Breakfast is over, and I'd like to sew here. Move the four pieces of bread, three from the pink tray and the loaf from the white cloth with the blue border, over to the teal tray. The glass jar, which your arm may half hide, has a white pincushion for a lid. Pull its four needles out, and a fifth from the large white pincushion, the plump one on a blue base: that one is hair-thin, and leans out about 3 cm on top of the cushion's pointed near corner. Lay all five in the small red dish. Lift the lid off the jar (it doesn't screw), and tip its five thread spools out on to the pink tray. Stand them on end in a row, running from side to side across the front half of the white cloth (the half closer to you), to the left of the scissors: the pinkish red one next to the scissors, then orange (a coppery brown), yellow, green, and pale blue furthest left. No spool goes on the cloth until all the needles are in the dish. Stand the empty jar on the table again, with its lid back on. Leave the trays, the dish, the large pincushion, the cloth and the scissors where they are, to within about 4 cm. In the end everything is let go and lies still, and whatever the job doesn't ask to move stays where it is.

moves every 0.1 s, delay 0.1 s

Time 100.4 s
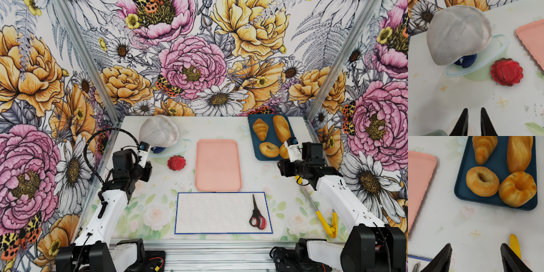C550 R583687371487576563598501519059 L434681369513561578593520469016

L489481472499516508500
L482477467499516509500
L490478475501514507500
L490483476500515506500
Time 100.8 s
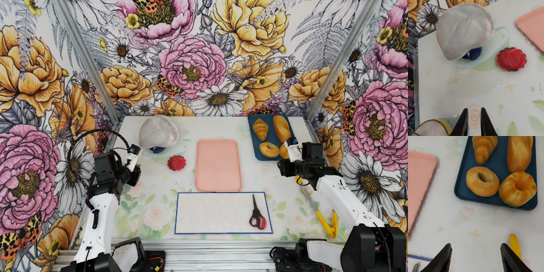C550 R583687371487576563598501519059 L426676362514563577588528462016

L486490475499516506500
L475489473499515506500
L474492479500515506500
L482496484500515504500
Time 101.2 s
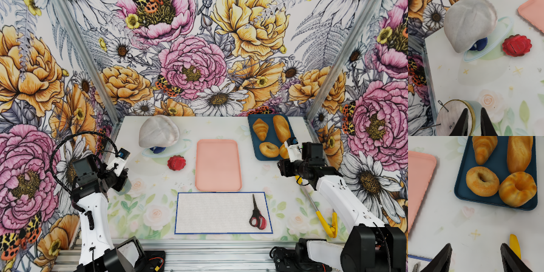C550 R583687371487576563598501519059 L414674356514566574583533455016

L489499488500515503500
L493498491501513502500
L496494494502511501500
L498493495503509500500
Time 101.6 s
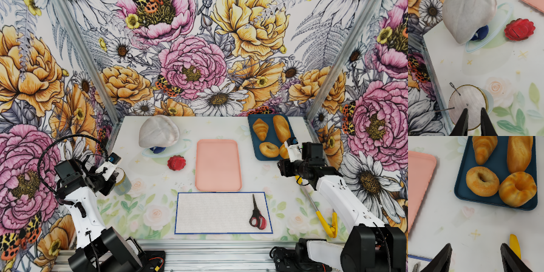C550 R583687371487576563598501519059 L407677354518568571578534448016

L499492496503507500500
L499492497502506499500
L500492497502505499500
L499492498502505499500
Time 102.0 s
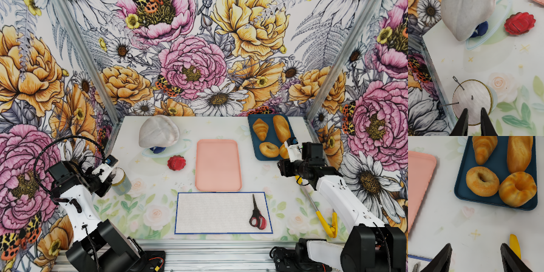C550 R583687371487576563598501519059 L404678353519569570575536445016

L500493497502504498500
L500492497502504498500
L503491498502504497500
L506490498503504497500
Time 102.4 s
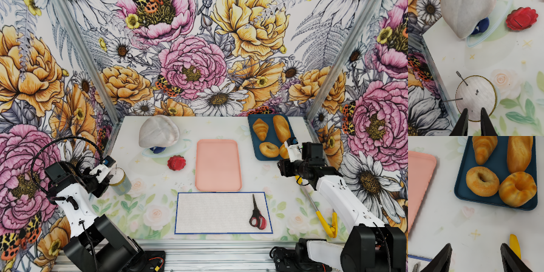C550 R583687371487576563598501519059 L402679353518569570574537444016

L508490498503503497500
L508490498503503497500
L508490498502502497500
L508490498502502497500
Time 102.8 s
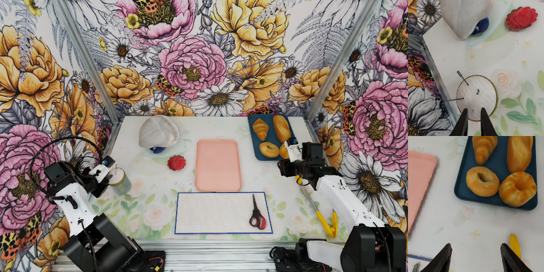C550 R583687371487576563598501519059 L402679353519569570574537443016

L506490498502502497500
L504492499
L503494499
L502497499
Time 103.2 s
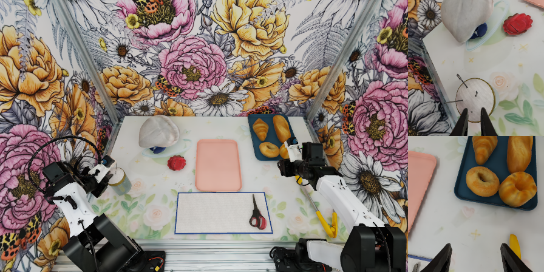C550 R583687371487576563598501519059 L403676353522567571574536443016

hold
hold
hold
hold
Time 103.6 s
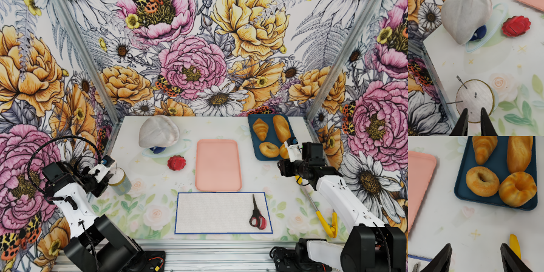C550 R583687371487576563598501519059 L404676353523567571574536443016

L498503498502500500500
L497506496505501499500
L501510501504502499500
L507515508503503499500
L509517514502503499500
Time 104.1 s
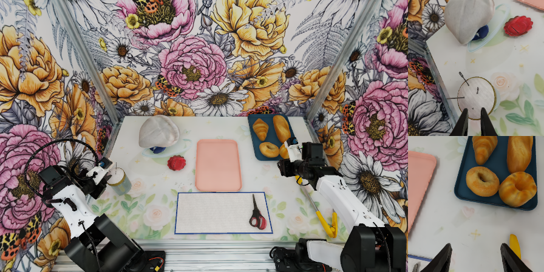C550 R583687371487576563598501519059 L403677352523564573574538444016

L509518517
L506519517
L504521517
L502518512498498499500
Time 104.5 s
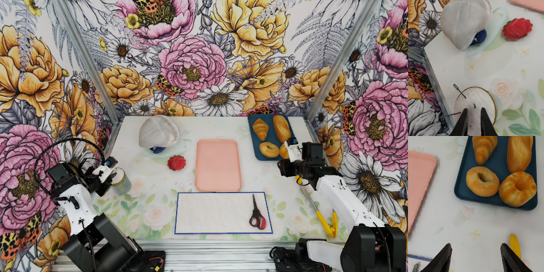C550 R583687371487576563598501519059 L406680357526562574571540442016

L499515507498497499500
L498512502497497500500
L498512500497497499500
L499513499496498499495
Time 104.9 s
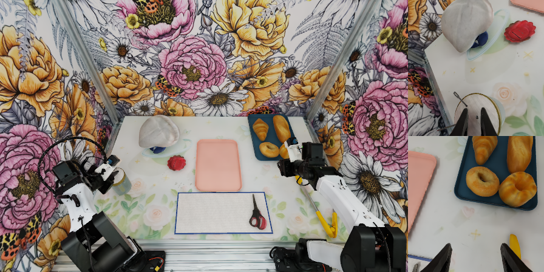C550 R583687371487576563598501519059 L406680359525561575572540443016

L499513499496498499495
L499512499496498500493
L499509499497499500494
L499504500499499500495
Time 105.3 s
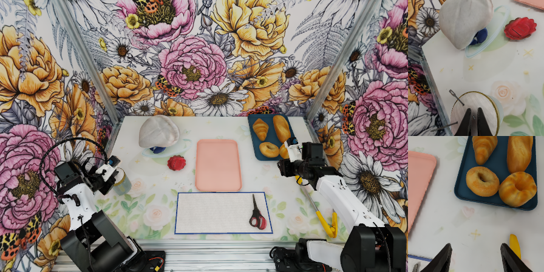C550 R583687371487576563598501519059 L406683359525563573573538443003

hold
hold
hold
hold
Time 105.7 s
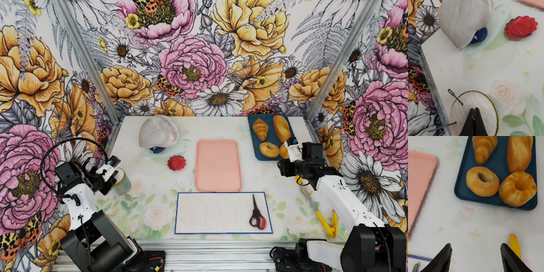C550 R583687371487576563598501519059 L406683359524563574573538443001

L502495499
L505489498
L507483497
L509477497
L507477498
L505481498
L503487498
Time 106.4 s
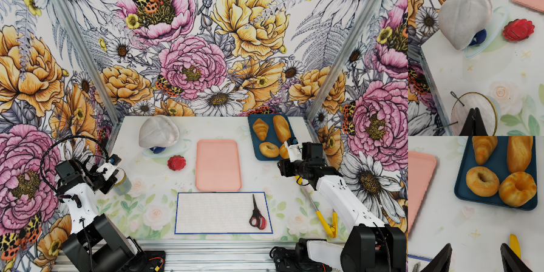C550 R583687371487576563598501519059 L408680358524564573573537443001

L502489499
L502488499
L502488499
L502489500
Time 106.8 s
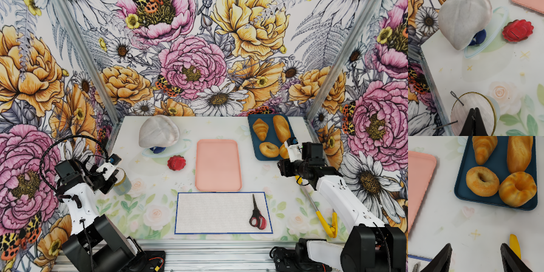C550 R583687371487576563598501519059 L408679358524564573574537443001

L501492501
L501496501
L501498501
hold
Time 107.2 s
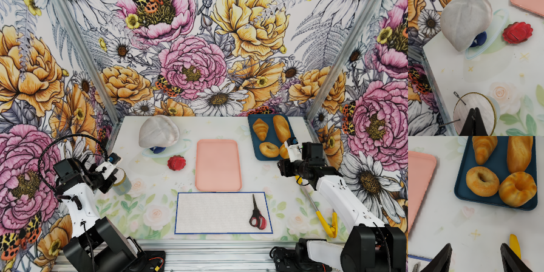C550 R583687371487576563598501519059 L408678358524564573574537443001

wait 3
L507487501
L514475501
L525474507499500500500
L532482511495497500500
L527496511492495500500
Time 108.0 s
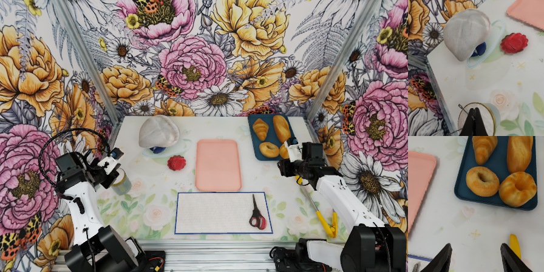C550 R583687371487576563598501519059 L417668361527562574570540441001

L520513513486491500500
L514522517482487502500
L509524516482487503500
L509528518480486504500
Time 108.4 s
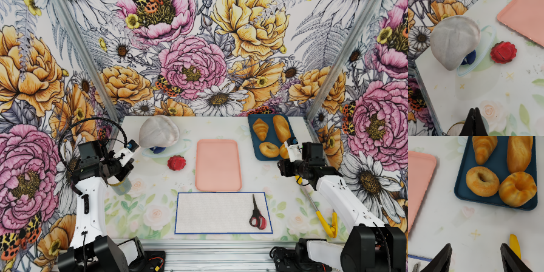C550 R583687371487576563598501519059 L429671365527571566571532437001

L508529519479484505500
L505525517483485505500
L509527517482486506500
L509528516480485506500
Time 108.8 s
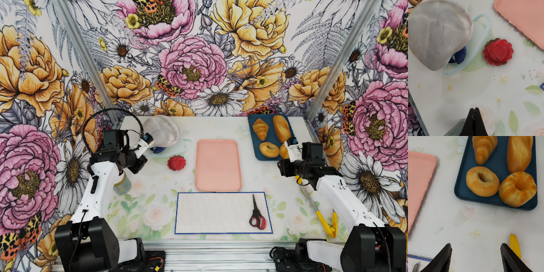C550 R583687371487576563598501519059 L435677371520582554575523438001

L507524516483487506500
L510527515482487506500
L511529513480486506500
L508525513483488506500
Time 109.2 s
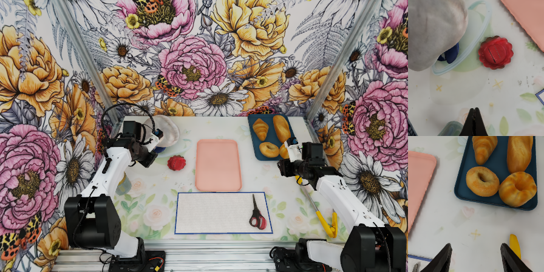C550 R583687371487576563598501519059 L442683377513590541579515441001

L512528513481489506500
L512530511479488507500
L509525510481489507500
L513529509480490507500
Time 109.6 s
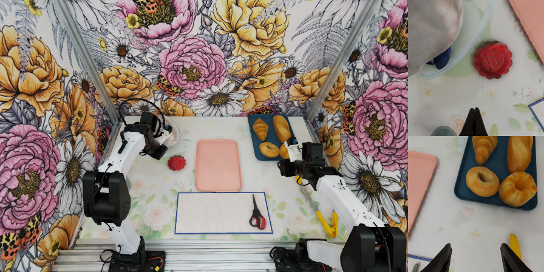C550 R583687371487576563598501519059 L450688385509596527583508445001

L513530506477489507500
L509527506480491507500
L510535503481492507500
L506539496482493507500
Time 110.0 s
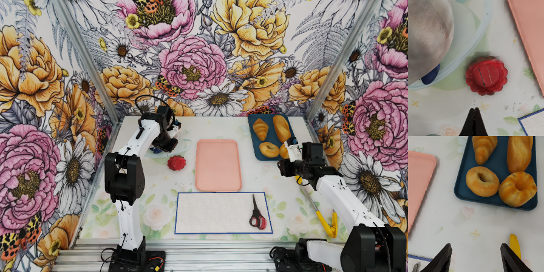C550 R583687371487576563598501519059 L457694390506599513587501450001

L504535497485494506500
L501536497488496506500
L498533495491497506500
L497531496494498505500
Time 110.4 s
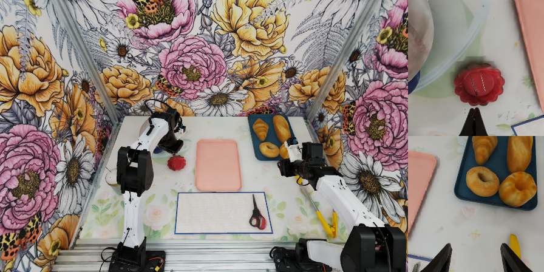C550 R583687371487576563598501519059 L461702391504600503588498453001

L496527497495498505500
L496527498496499505500
L494529497495499505500
L494530496495500505500
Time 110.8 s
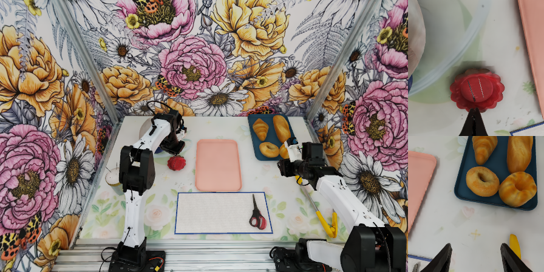C550 R583687371487576563598501519059 L462704392504600504589498454001

L494530495495500505500
L494529495495500505500
L495529495495500505500
L494527495495500505500
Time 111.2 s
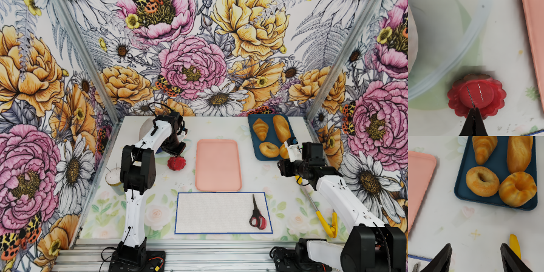C550 R583687371487576563598501519059 L463707393504600504589498454001

L493525494495500505500
L492522493495500505500
L492520492495500506500
L491520492494500506500
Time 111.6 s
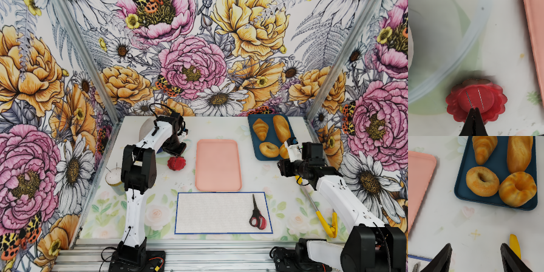C550 R583687371487576563598501519059 L463708393504600504589498454001

L491520492494500506500
L492518492495499505500
L494511493496500503500
L496503497
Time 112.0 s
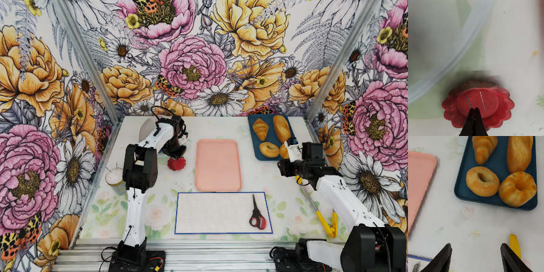C550 R583687371487576563598501519059 L461713391500600499589500455001

L499498501
L499498501
L500498501
L500498501
L500498501
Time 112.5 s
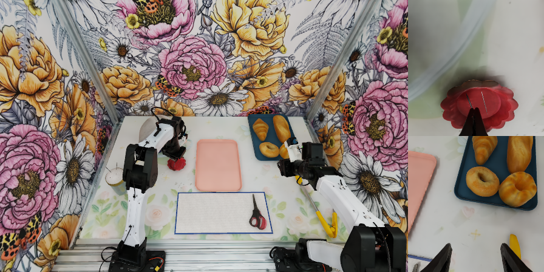C550 R583687371487576563598501519059 L461714391499600499589500455001

L500498501
L501498501
hold
hold
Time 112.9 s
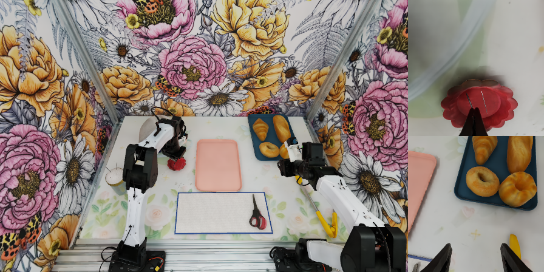C550 R583687371487576563598501519059 L461713391500600499589500455001

hold
hold
hold
L500500500500500500515
L500500500500500500515
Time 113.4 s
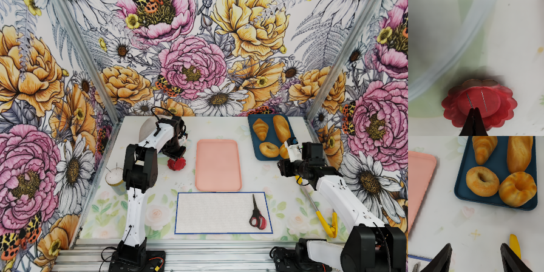C550 R583687371487576563598501519059 L461713391500600499589500455006

L500500500500500500510
hold
hold
hold
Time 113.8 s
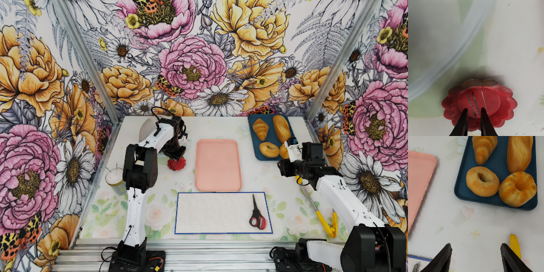C550 R583687371487576563598501519059 L461713391500600499589500454016

L496488498502497500500
L493476497505495499500
L490457492508493499500
L487437488512490498500
L479427483517488499500
L472429477519486501500
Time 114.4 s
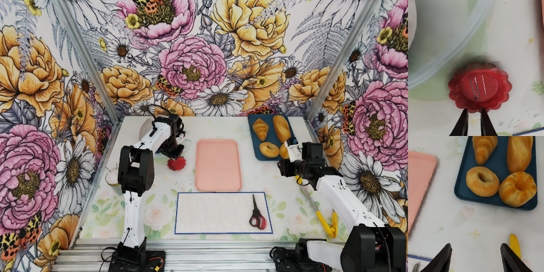C550 R583687371487576563598501519059 L459701388501600507591502460016

L467447473517487503500
L466462476516488504500
L468473480515489504500
L468476481515489505500
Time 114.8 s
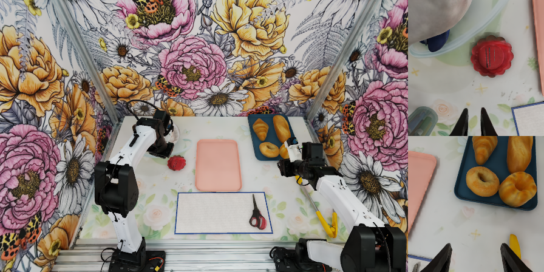C550 R583687371487576563598501519059 L449687378496598519595509470016

L468473482517490505500
L468471482518490505500
L466471482518490505500
L465472482518490505500
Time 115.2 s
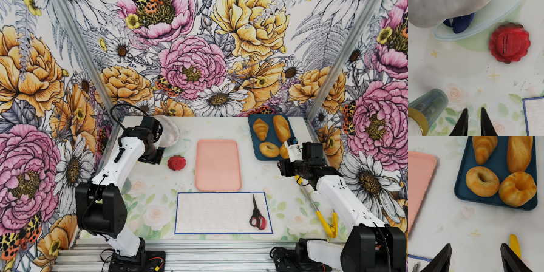C550 R583687371487576563598501519059 L440681369490595530596517479016

L466475482517490505500
L463479484516491505500
L460482486516492505500
L458486488515493505500
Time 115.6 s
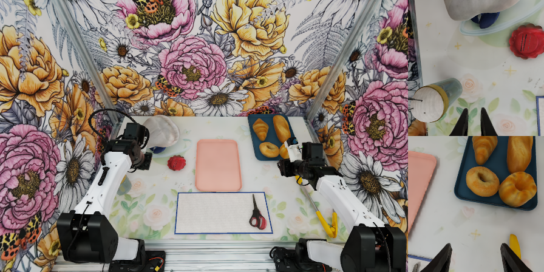C550 R583687371487576563598501519059 L428675362483590540597522492016

L459491494514495505500
L465494500513497504500
L471496504511499503500
L478496506510500503500
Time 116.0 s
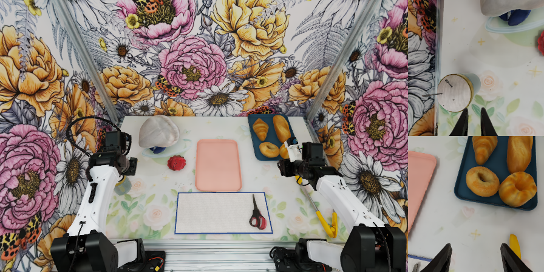C550 R583687371487576563598501519059 L415676358476586544596527501016

L484494507510501502500
L488494507510501502500
L490494506510501501500
L491494506509501501500
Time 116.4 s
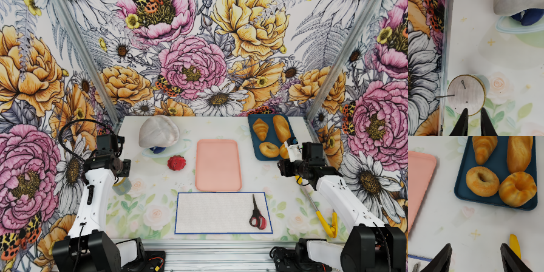C550 R583687371487576563598501519059 L410677359474585547596528503016

L491493506509501501500
L492493506509501501500
L492494505508501501500
L494494505508501501500
